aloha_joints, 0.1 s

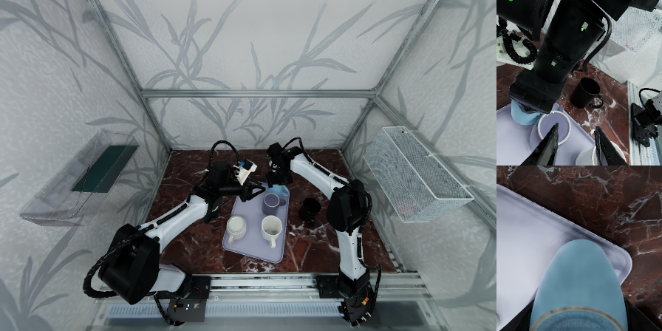R joints 31 124 112 -68 1 17, 403 -80 107, 14 6 -99, 23 -97 -3, 73. L joints -26 84 54 6 46 -7, 311 11 227, 23 -92 -31, -84 -35 42, 35. Camera -49 60 799, 64 0 -77, 0 -100 0
[-0.458, 1.474, 0.940, 0.101, 0.801, -0.125, 0.37, 0.533, 2.167, 1.952, -1.190, 0.020, 0.289, 0.78]

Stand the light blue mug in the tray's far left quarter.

[-0.372, 1.604, 0.865, 0.587, 1.024, -0.378, 0.38, 0.467, 2.194, 2.065, -1.263, -0.066, 0.278, 0.34]
